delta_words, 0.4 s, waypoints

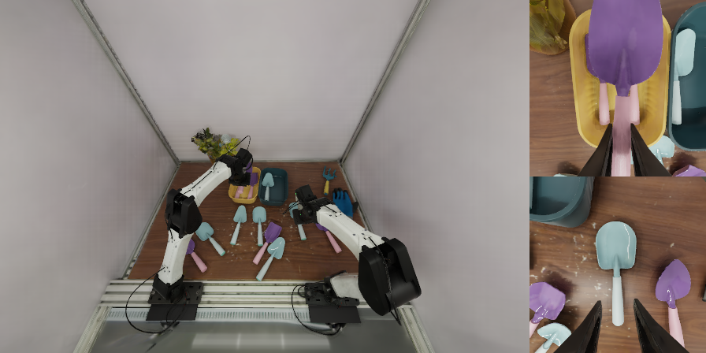R 162 720 337, -2 96 29, 99 -2 12, 45. L -132 681 522, 2 94 33, 99 1 -10, 23. Camera 800, -1 77 64, 100 2 0

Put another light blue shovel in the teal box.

R right 2 down 57 near 2 tipleft 1 open 1 L right 3 down 65 away 10 tipaway 1 ccw 1 close 23
